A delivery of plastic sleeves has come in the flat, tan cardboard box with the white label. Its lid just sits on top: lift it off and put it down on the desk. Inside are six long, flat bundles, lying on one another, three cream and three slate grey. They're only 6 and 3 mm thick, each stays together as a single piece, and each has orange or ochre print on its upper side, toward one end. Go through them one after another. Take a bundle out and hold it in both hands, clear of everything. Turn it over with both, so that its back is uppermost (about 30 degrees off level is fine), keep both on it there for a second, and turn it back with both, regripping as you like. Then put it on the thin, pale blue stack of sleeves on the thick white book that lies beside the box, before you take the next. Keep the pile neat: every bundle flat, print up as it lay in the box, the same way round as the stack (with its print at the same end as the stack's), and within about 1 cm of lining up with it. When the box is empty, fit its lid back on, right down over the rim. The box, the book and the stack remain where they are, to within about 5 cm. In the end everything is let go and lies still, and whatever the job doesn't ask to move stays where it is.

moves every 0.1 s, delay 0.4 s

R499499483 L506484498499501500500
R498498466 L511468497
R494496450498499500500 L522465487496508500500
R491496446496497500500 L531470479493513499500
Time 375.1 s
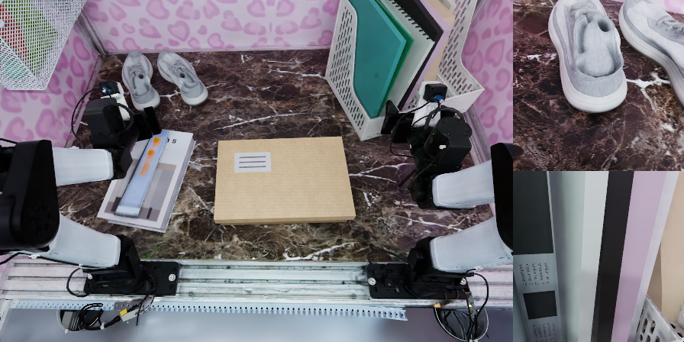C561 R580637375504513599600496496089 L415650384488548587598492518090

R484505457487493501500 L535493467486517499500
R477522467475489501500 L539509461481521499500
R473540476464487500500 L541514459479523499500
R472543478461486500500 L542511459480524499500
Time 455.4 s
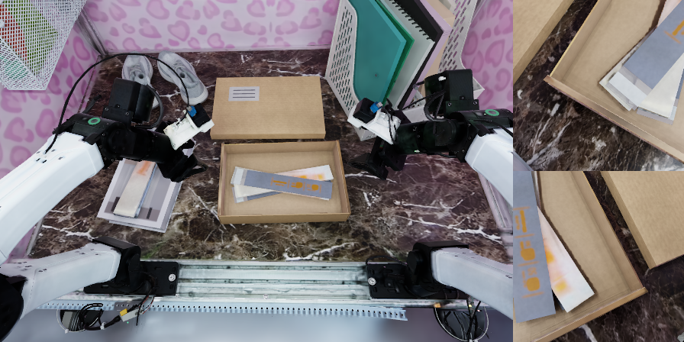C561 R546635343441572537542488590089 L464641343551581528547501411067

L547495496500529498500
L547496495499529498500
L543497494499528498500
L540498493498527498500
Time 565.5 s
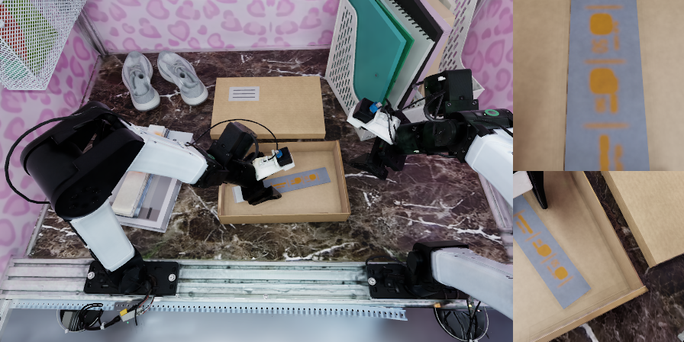C561 R546635343442572537542488590089 L505673340565575513519500402067

L491516494496499506500
L491516494496499506500
L491516494496499506500
L491516494496499506500
L491516494496500506500
L491516494496500506500
L491516494496499506500
L490511493497499505500
L488506493497499504500
L488507493497499504500
L488507493497499505500
L489507492497499505500
L489507492497499505500
L489507493497499505500
L489507493497499505500
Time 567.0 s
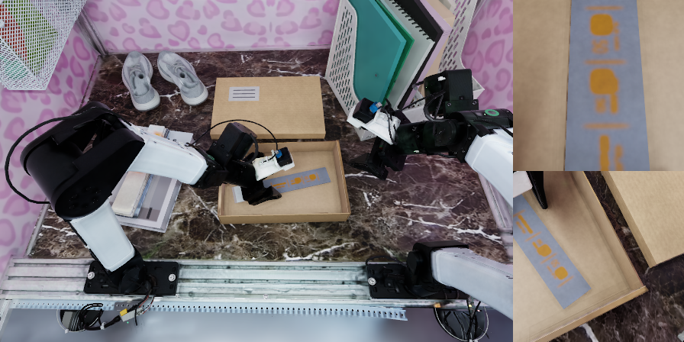C561 R546635343442572537542488590089 L505673340565575513519501402067

L489507493497500505500
L491507494497500505500
L492507494498500504500
L494507495498500503500
L494507495498500503500
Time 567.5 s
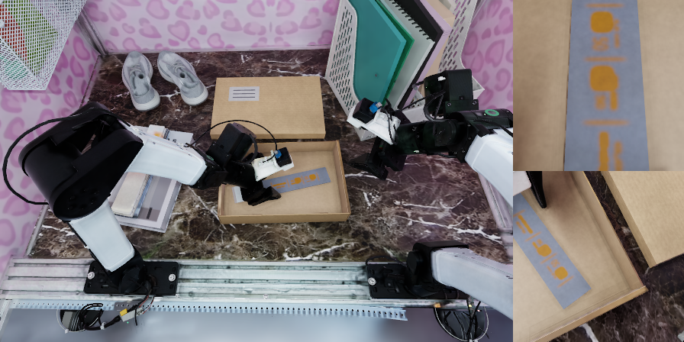C561 R546635343442572537542488590089 L504673340564575514520500402067

L494506496498500503500
L495506496498500503500
L495506496498500503500
L495506496498500503500
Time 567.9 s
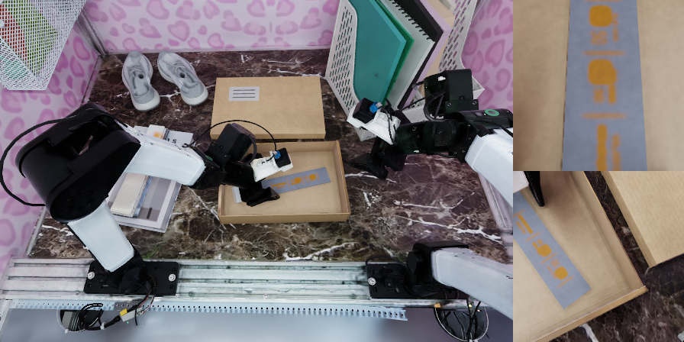C561 R546635343442572537542488590089 L504673340564576514520500402067

L495506496498500503500
L495506496498500503500
L495506496498500503500
L495506497498500503500
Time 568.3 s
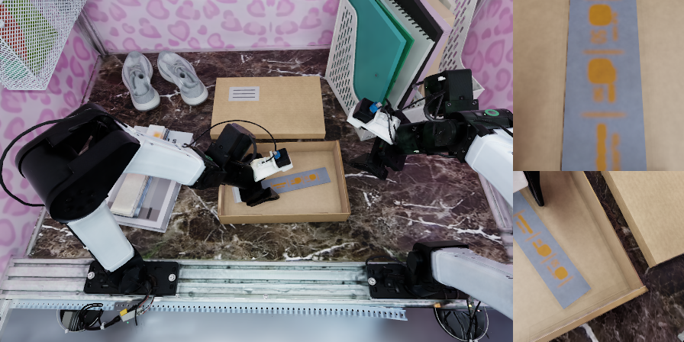C561 R546635343442572537542488590089 L503673340563576513520500402067

L495506496498500503500
L496506496498500502500
L496506496498500502500
L495506497498500503500
L495506496498500503495
L496506496498500502495
L496506496498500502492
L496506497498500502492
L497506498498500502492
L497506498498500502492
L498506498498500502492
L498506498498500502492
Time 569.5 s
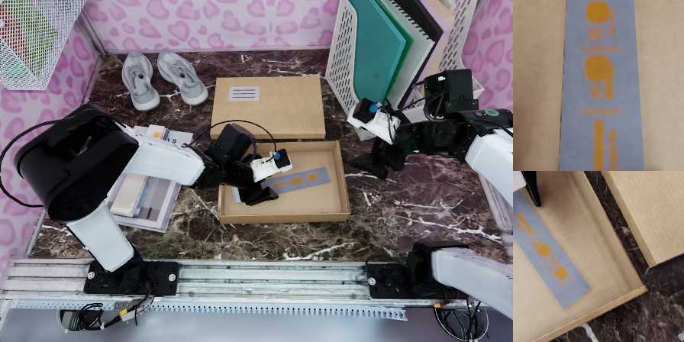C561 R546635343442572537542488590089 L503673339563576513520500402060

L498506498498499502492
L498506499498499501492
L498506499498499501492
L498506499498499501492
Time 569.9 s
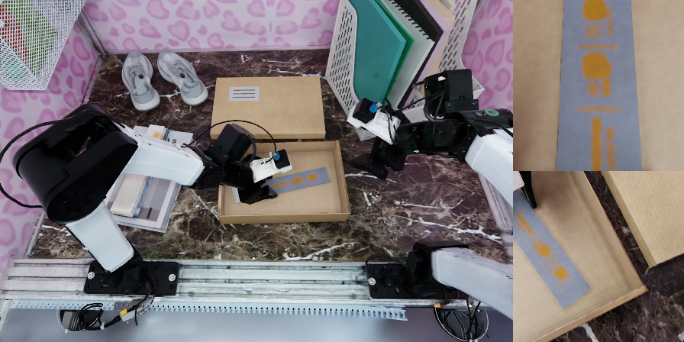C561 R546635343442572537542488590089 L503673339563577513519500402050

L499506499498499501495
L499506499498499501495
L499500499499499500506
L499495499501499499500
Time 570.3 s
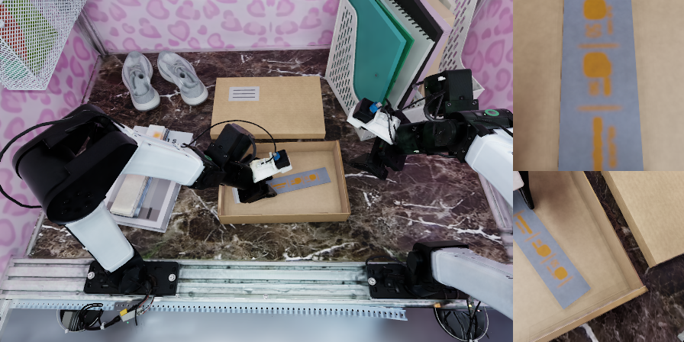C561 R546635343442572537542488590089 L503673339563577513519500402044

L499480499504499496500
L498465500508499492500
L500448503512499488500
L509431509517500482500
L512421520517504481500
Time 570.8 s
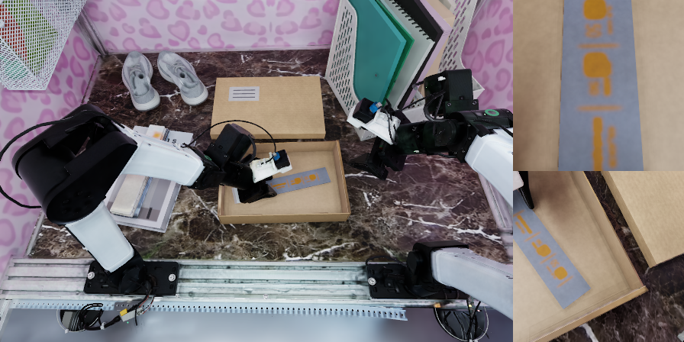C561 R546635343442572537542488590089 L502673338562577513520501402044

L512415527515508481500
L504420530509514486500
L501423529505519490500
R484505499497493500500 L497428524502523493500
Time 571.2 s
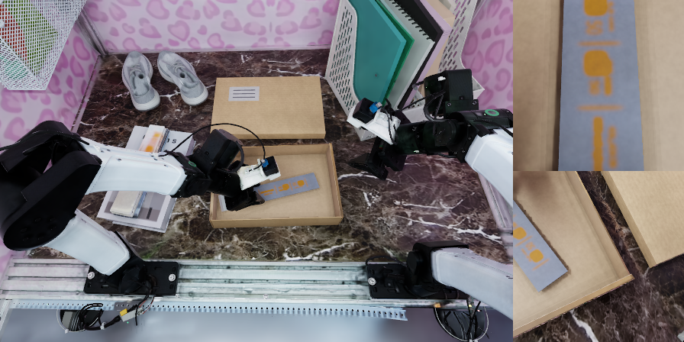C561 R546635343442572537542488590089 L494669333559579514521502402044

R469510499494487499500 L494434517499526495500
R456514498491482498500 L500452508500522493500
R454512501492481498500 L508464502503516490500
R456509502493483498500 L515470501506511488500
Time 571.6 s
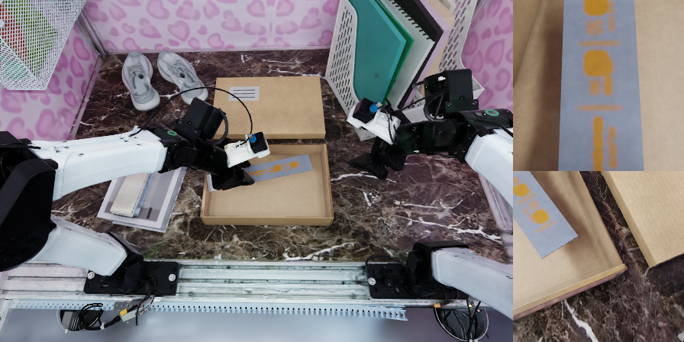C561 R546635343442572537542488590089 L489655341560580511516501401044

R457509502494483499500 L519469510509507486500
R464506501496486499500 L522467517512505485500
R471502501498489500500 L524466521513504484500
R476498500499491501500 L523468521513503485500
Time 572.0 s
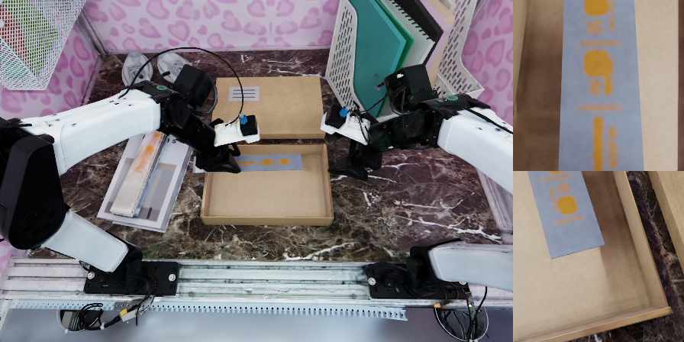C561 R533640342438576517524497597089 L483649341555583494502492400044

R476497500500492501500 L519473519512502487500
R483498499499494501500 L514480515510501490500
R490499499499496500500 L509486511507500493500
R496499500 L506491509505500496500
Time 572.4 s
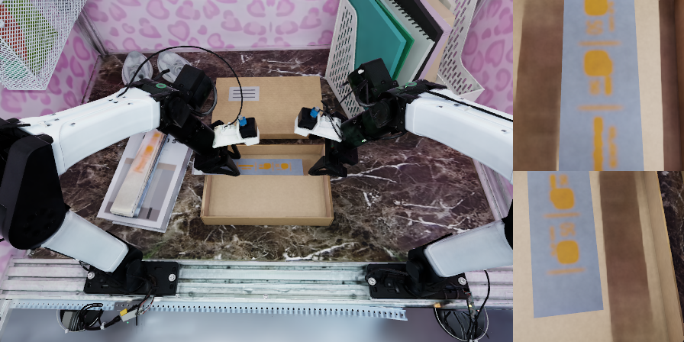C561 R522643343438578505510502599089 L483647340557582491498491400044

R496499500 L503496506503499498500
R497500499 L501499503
R497500499
R498501498 L498502500
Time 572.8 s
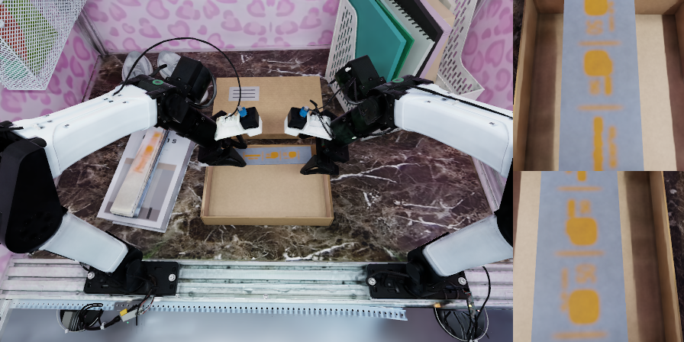C561 R518642343437578502505501600089 L487641343564577495495498400044

R499501497 L498503499
R500501497 L498503499
R500500498 L499503498
L498503499
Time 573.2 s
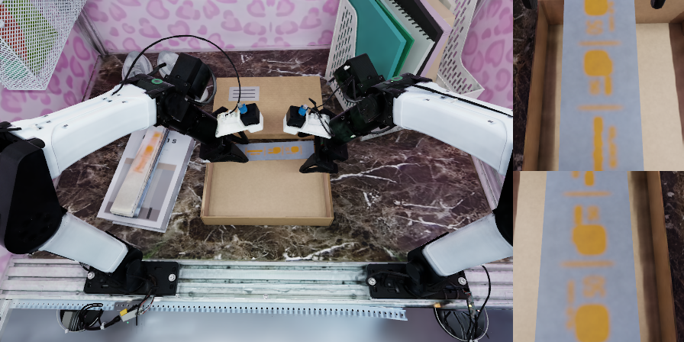C561 R518642344437578502505501600089 L488640344566575498495501400044

L498503499
L498503499
L499503499
R500496500501500501474 L499503499500500501490
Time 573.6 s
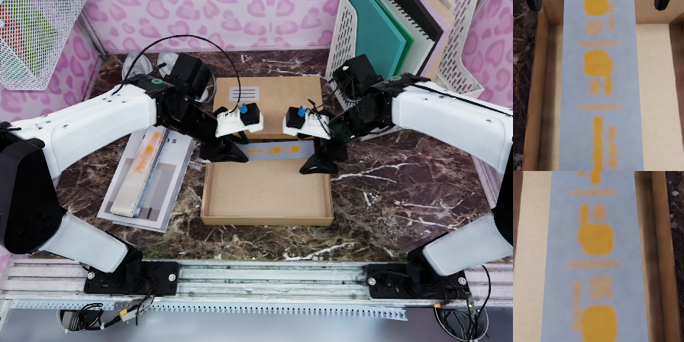C561 R518642343438578501504502600089 L488640344566575498496500400044

R500493499502500502474 L498503499
R500490499504500502486 L498502499
R500488499504500502500
R500489499504500502500
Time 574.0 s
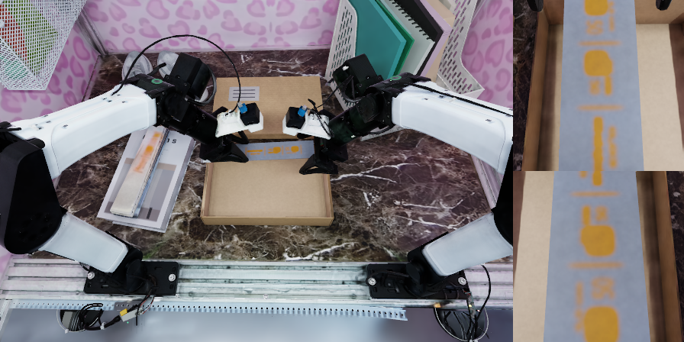C561 R517642343437578500504502600077 L488640344566575498496500400044

R500491499504500502500
R500493500503500501460
R500493500503500501460
R500494500503500501479
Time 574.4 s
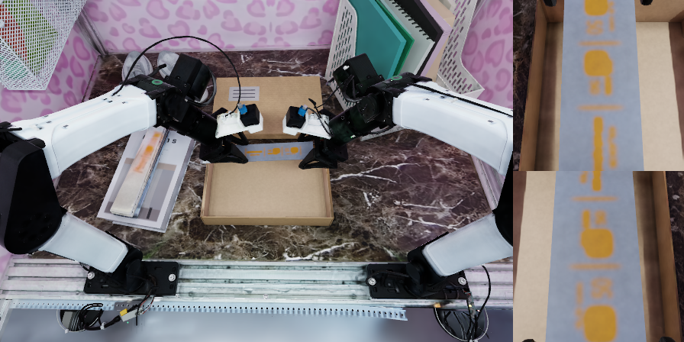C561 R517641343437577501503502600064 L488641344565576497496500400044

R500494500503500501480
R500494500502500501480
R500495500 L500501500499500500514
R500496500 L500503500499500501510
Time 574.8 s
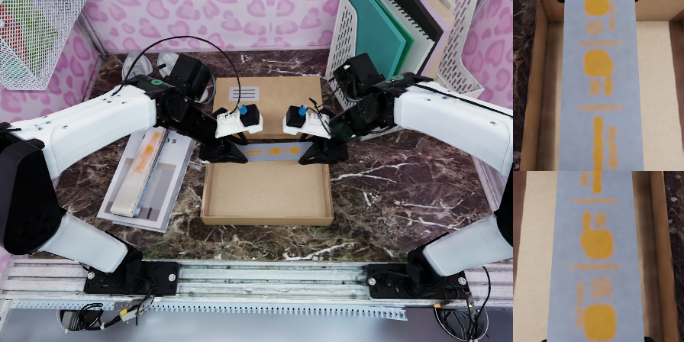C561 R517641343436577501503501600045 L488641344565576498496500400044

R500497500 L500503499499500501507
L500503499
R500503501 L500502500
R500503501 L500502500
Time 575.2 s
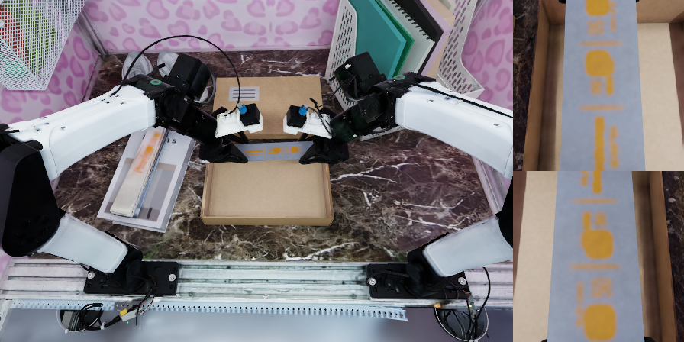C561 R517639343436577503503499600045 L488640344565576498496501400054

R500503501 L500505500498500501500
R500503501 L500508500497500501500
R500503501 L500509500497500501500
R500503501 L500506500
R500503501 L501503500
R500503501
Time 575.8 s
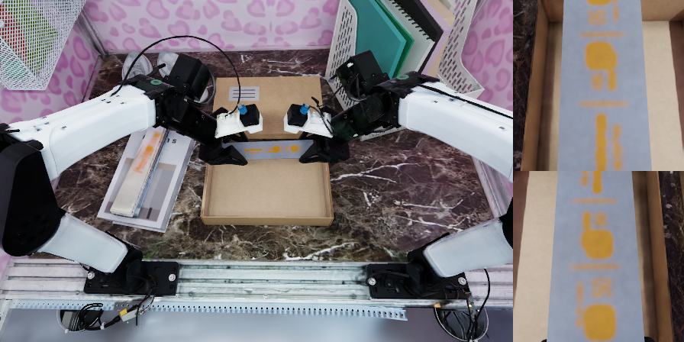C561 R517638342436576503503498600045 L488641344565576497496500400054

hold
hold
hold
hold
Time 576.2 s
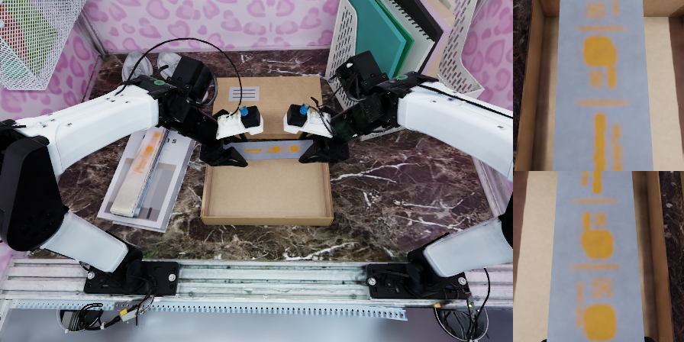C561 R517639343436577503503499600045 L488642344564577496496499400054

hold
hold
hold
L500499500500500500471
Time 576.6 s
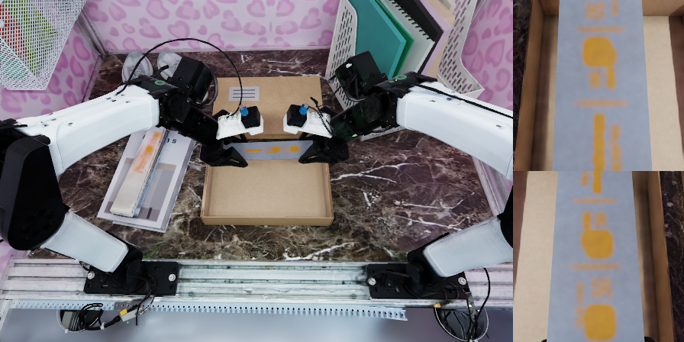C561 R517639343436577503503499600045 L488643344564577496496498400054

L500499500500500500471
L500499500500500500482
L500499500500500500482
L500499500500500500482
R501496501503500500490 L500496502503500500490
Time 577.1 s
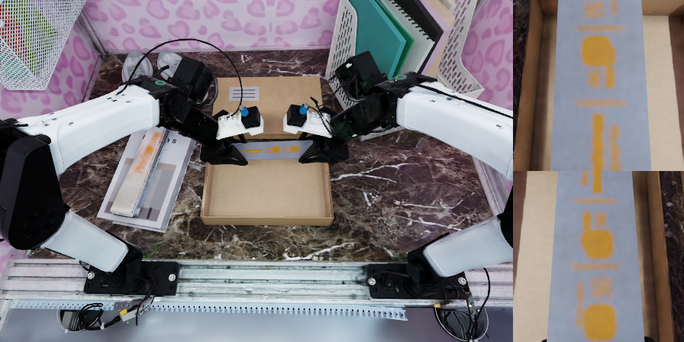C561 R517639343436577503503499600045 L488643344564577496496498400044

R501492502506500500490 L500492504506500500490
R501483506514500500490 L500482508514500500490
R501473510521500500490 L500472513521500500490
R501459515532500500490 L499459518532500500490
R501452519539500500490 L499451522538500500490
R501448522543500500490 L499447526543500500490
R501447524545500500490 L499445528545500500490
R501447526547501500490 L499444529546500501490
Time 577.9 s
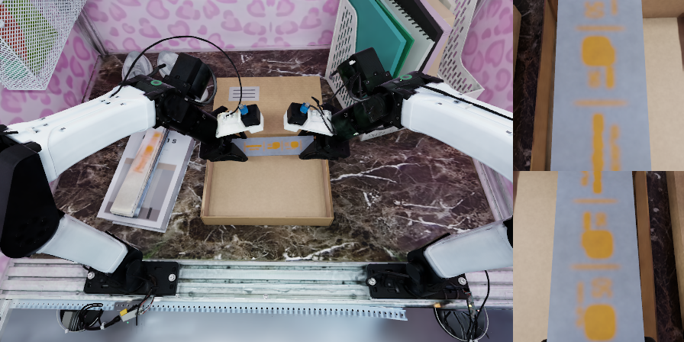C561 R517634344436576513503485599045 L488637346564576507496512401044

R500446526547501500490 L499443529547500501490
R501443527548501500490 L499440530548500501490
R501441527549501499490 L499438529549500501490
R501440527550501500490 L499436529550500501490
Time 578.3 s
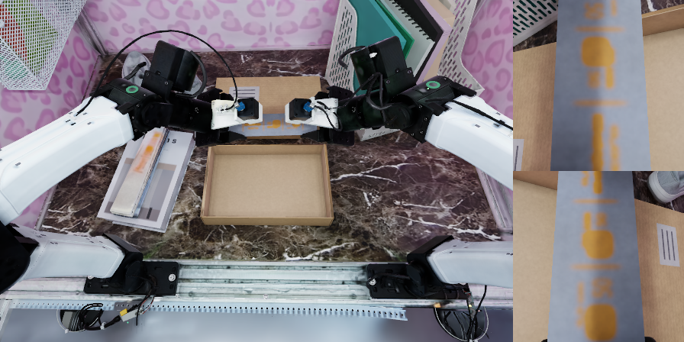C561 R517622348436567538502453588045 L488625351565569532496545411044

R501438526551501500490 L500434527551500501490
R501436525551501500490 L500431526551500501490
R501433524552501500490 L500429524552500501490
R501432523552501500490 L500427523552500501490
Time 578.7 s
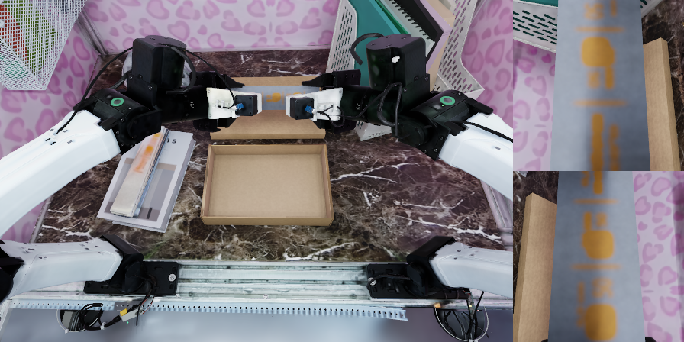C561 R517610355437547562502421562045 L488612359566550556497577436044

R501434522552501500490 L500429521552500501490
R501435521551501500490 L501430520551501501490
R502436518551502500490 L501431518551501501490
R502434516552502500490 L502430514552501501490
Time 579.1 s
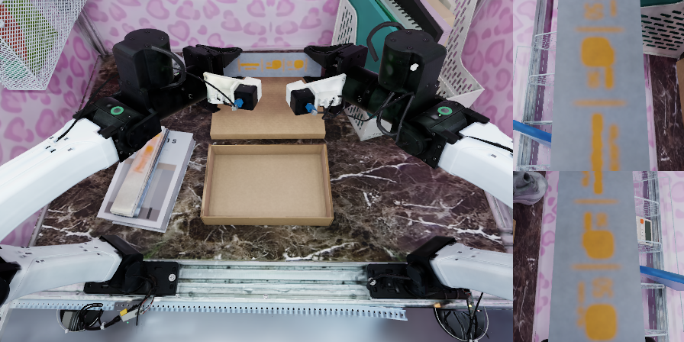C561 R517596363437517576501403523045 L488597367566521572498597474044

R502431514553502500490 L502426511553501501490
R502425511555502500490 L501421509555501501490
R503423508556502501490 L502419505555501501490
R503426505555502501490 L502422502555501501490
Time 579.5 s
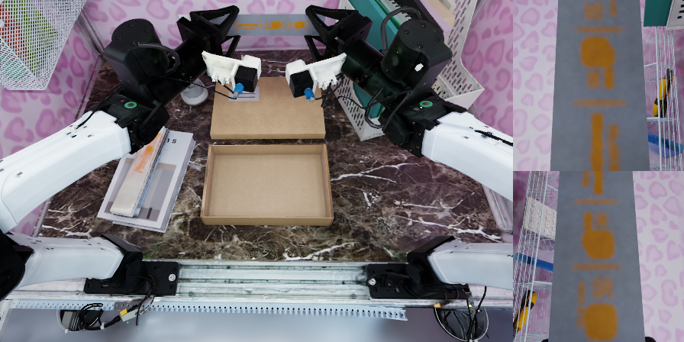C561 R517583373436486576500402481045 L488583377566489575498599516044

R503429504554502501490 L502426500554501501490
R502439499548502501490 L502436496548502501490
R502449496542502501490 L501446493541501501490
R502463492531502501490 L501461489531501502490
